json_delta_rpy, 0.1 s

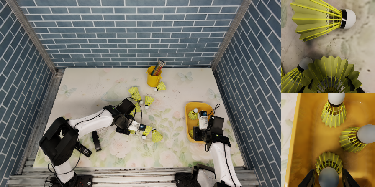R 233 -350 68, 54 1 -84, 0 -100 -1, 42. L 269 25 48, 13 -27 -95, -94 28 -20, 49. Camera -107 -22 926, 57 -2 -82, -2 -100 1

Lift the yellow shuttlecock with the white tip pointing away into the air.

{"right": {"grip": 0.47}, "left": {"position": {"x": -3.9, "y": 1.6, "z": 11.8}, "rotation": {"roll": 0.2, "pitch": 2.0, "yaw": 3.6}, "grip": 0.46}}
